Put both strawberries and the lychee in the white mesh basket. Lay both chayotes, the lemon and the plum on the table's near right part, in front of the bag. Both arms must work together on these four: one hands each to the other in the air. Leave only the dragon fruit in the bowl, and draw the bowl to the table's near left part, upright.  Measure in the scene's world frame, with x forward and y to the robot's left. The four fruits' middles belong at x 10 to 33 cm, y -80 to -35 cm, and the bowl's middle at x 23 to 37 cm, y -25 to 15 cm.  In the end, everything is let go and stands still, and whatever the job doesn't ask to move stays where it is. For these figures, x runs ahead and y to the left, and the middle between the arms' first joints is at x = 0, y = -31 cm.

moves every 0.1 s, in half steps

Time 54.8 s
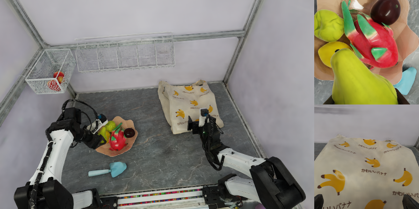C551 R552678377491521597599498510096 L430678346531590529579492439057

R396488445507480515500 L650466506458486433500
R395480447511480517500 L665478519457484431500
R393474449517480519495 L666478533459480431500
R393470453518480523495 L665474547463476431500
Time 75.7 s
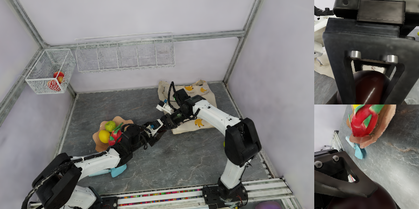C551 R501673355420556477541578548052 L505670357574522564558526423053

R496496500 L500510500
R498496500 L500510500
R498496500 L500510498
L500510498
R496498498 L500510498
R496498500 L500510500
L500510500
L498512500
L498510498
L498510498
R496498498 L500510498496500504524
R498498498 L498510498496500504524
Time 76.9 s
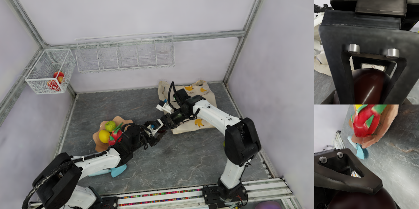C551 R500671355419553476538580548052 L505673357573526563558526423069

L500504498498500502515
R508518503503504490500 L502472502509500493500
R512526503501506486500 L506452504515500487500
R512526501499506484500 L506450506515500487500
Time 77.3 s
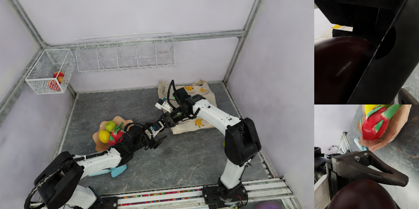C551 R498669355417549475533580549052 L504678357571533562557524421076

R514526501499506484500 L506450506515500487500
R512526501499506486500 L506452504515500487500
R512524499497506486500 L487448489513500487500
R510520499497504490500 L466448472513500489500
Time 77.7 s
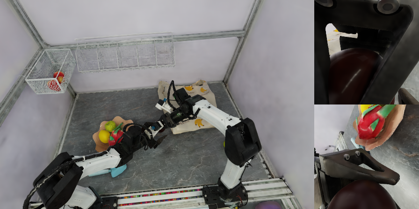C551 R499670355418553476537579549052 L503675356572529563557525422076

R532504504499504490500 L433454457506500496500
R553488512501504492500 L411468454500502504500
R586494502509506489500 L385510476487502521505
R611500496519508483500 L370556491473504538505
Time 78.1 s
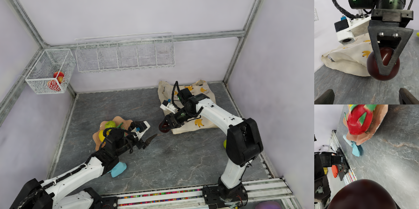C551 R508673356422559480545576548052 L488663352572522566560529425079

R628518479532510476500 L366592501460508551506
R639538467534510468500 L368600495454514555500
R645556468537510462500 L372582489454518553505
R644562476539512461500 L373570485457522549500
